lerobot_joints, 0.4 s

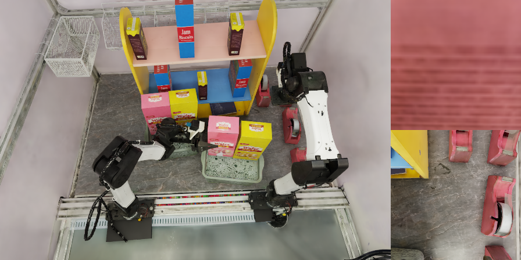R joints 0 87 104 -82 7 -1, 326 -324 295, 42 -11 -90, -4 -99 10, 39. L joints -40 100 41 64 59 -2, 215 -66 213, -17 -98 5, -98 17 -2, 61. Camera -155 24 992, 47 -2 -88, -7 -100 -2
{"right_j1.pos": 0.4, "right_j2.pos": 87.1, "right_j3.pos": 103.6, "right_j4.pos": -81.9, "right_j5.pos": 7.0, "right_j6.pos": -1.3, "right_grip.pos": 43, "left_j1.pos": -40.2, "left_j2.pos": 100.0, "left_j3.pos": 41.1, "left_j4.pos": 63.8, "left_j5.pos": 59.3, "left_j6.pos": -1.9, "left_grip.pos": 66}

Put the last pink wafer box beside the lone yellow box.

{"right_j1.pos": -6.6, "right_j2.pos": 94.2, "right_j3.pos": 103.6, "right_j4.pos": -77.3, "right_j5.pos": 4.0, "right_j6.pos": -4.5, "right_grip.pos": 44, "left_j1.pos": -41.0, "left_j2.pos": 102.1, "left_j3.pos": 39.9, "left_j4.pos": 64.2, "left_j5.pos": 58.6, "left_j6.pos": -1.7, "left_grip.pos": 53}
